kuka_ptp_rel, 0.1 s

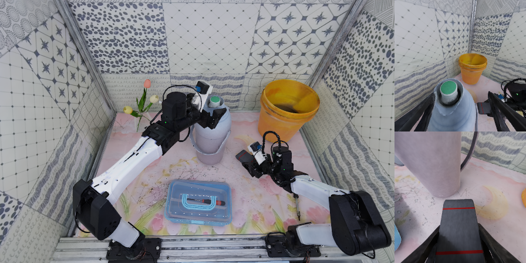R joints 9 76 29 10 -23 -18, 334 -179 96, 64 51 -57, 62 -78 0, 53. L joints -35 86 84 -5 13 4, 389 1 400, 66 -73 -14, -74 -67 -1, 86. Camera -133 69 885, 63 -1 -77, -1 -100 0

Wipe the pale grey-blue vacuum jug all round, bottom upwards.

R: GRIP(41.2)
L: PTP_REL {A1 -2.69, A2 0.67, A3 0.62, A4 -0.35, A5 -6.77, A6 -0.63}
L: GRIP(87.2)
